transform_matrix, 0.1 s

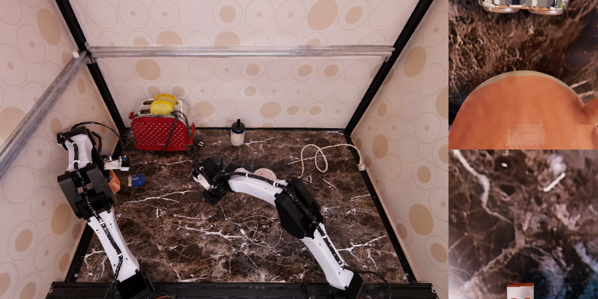R 351 108 16, 21 25 -94, 77 -64 0, 13. L 396 532 70, -2 -1 -100, -95 -31 2, 27. Camera -124 62 885, 64 0 -77, 0 -100 1
right matrix: 0.601 0.771 0.212 0.351 0.729 -0.637 0.252 0.108 0.329 0.003 -0.944 0.016; gripper: 0.013
left matrix: 0.308 -0.951 -0.023 0.396 -0.951 -0.308 -0.007 0.532 -0.001 0.024 -1.000 0.070; gripper: 0.027

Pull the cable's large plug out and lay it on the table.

right matrix: 0.602 0.770 0.212 0.351 0.727 -0.638 0.253 0.108 0.330 0.002 -0.944 0.016; gripper: 0.030
left matrix: 0.307 -0.951 -0.024 0.395 -0.952 -0.307 -0.007 0.532 0.000 0.025 -1.000 0.070; gripper: 0.040
